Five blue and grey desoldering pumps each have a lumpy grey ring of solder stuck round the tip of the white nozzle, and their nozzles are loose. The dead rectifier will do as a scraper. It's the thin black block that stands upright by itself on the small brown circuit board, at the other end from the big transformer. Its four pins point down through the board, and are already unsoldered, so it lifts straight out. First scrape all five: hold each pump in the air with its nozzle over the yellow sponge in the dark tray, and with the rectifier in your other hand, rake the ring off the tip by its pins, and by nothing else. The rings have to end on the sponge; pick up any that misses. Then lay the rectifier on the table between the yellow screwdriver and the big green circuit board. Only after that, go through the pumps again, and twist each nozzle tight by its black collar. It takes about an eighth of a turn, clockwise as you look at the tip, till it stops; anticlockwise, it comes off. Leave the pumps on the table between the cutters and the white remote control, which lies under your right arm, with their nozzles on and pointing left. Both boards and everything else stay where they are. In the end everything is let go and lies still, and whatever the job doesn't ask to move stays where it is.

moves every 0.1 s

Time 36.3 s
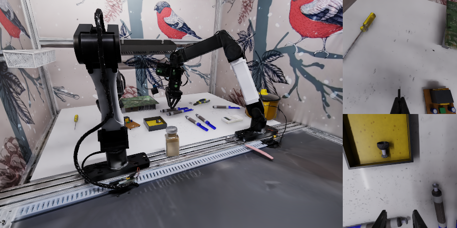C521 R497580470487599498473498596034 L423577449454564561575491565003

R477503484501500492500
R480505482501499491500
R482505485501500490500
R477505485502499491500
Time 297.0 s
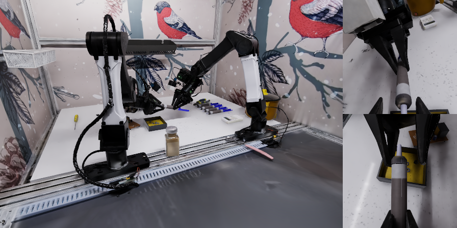C521 R502580467437566459447502585018 L488574460580533551538537415040

R531500515503501498490 L495497496
R541499518504501497490 L492496494
R544496516505500497490 L491494491
R543496514506500497490 L489492489
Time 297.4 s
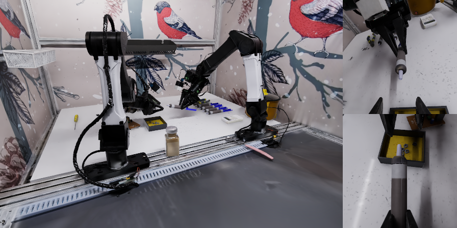C521 R513581473438568462451503587018 L487574459579534551539536415040

R545498512506499496490 L489490488
R547501512506499495490 L489491486
R548502512506499494490 L490492485
R549502511506500493490 L491493485
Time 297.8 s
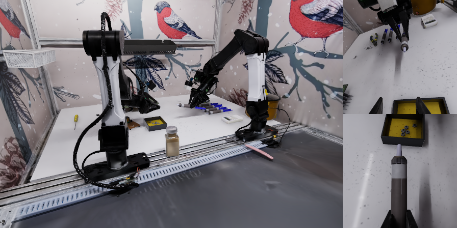C521 R526581477439571466453503588018 L483572458579533552540537416040

R549502510506499493490 L493493485500503499500
R549502509506499492490 L493494486500503499500
R550503509506499492490 L496495488
R551503508506499492490 L498495490
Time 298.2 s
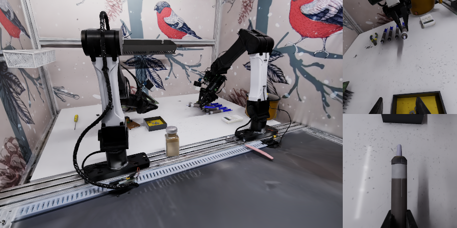C521 R539582482441575471457501590018 L481571456579534551539536416040

R550503507505498492490 L500495492
R550503507505498491490 L500495493
R551503506504498491490 L500494494
R552502507504498491490 L500494495
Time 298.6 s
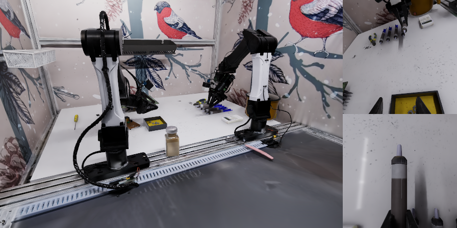C521 R553584487445580476460500592018 L481571455580533550539536415040

R538501503503497493490 L500495495
R537503503503497493490 L500498496
R538505504503497493490 L500500497
R535506504502497493490 L500502498
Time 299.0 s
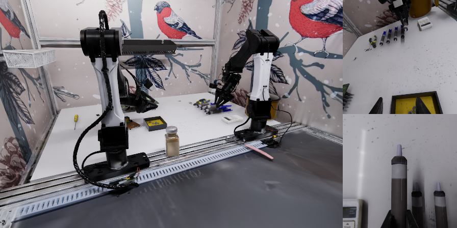C521 R564585490448583480461498592018 L481570454580532550538537415040

R533512503501498493490
R526517501500496494490
R522518500499497495490
R517520499499497495490
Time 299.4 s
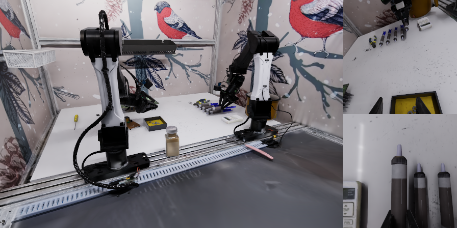C521 R570589491450585481461498592018 L481570454581532550538537415040

R512519497499497496490
R509518496498497496490
R509516496498498497490
R509513497499498497490
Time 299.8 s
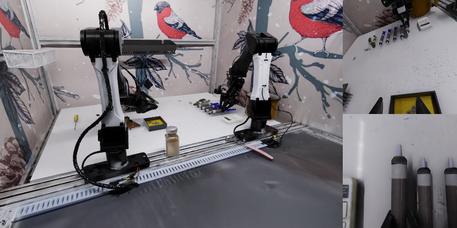C521 R571593492451585481460498592018 L481570454581532550538537415040

R508513496499498497490
R508513496498498497490
R508514496498499497490
R508511496498499497490
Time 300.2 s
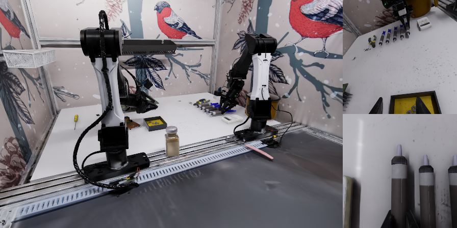C521 R571596492451585481460497592018 L481570454581532550538537415040

R508508495498499497490
R508506496498499497490
R508505495497499497490
R507505494497499497490
